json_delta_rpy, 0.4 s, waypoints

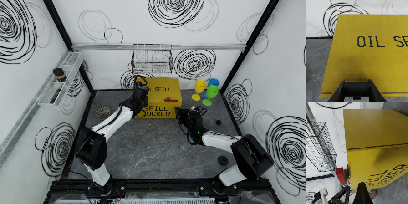R 407 -101 197, 90 38 -21, -20 -7 -98, 0. L 465 129 232, 81 -1 -58, -1 -100 0, 34. Camera -119 63 901, 64 -2 -77, -1 -100 1

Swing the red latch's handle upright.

{"right": {"position": {"x": 26.2, "y": 8.0, "z": 22.9}, "rotation": {"roll": -0.4, "pitch": -0.7, "yaw": 0.0}}, "left": {"position": {"x": 2.1, "y": -0.8, "z": -0.2}, "rotation": {"roll": 0.0, "pitch": -0.9, "yaw": 0.0}, "grip": 0.26}}
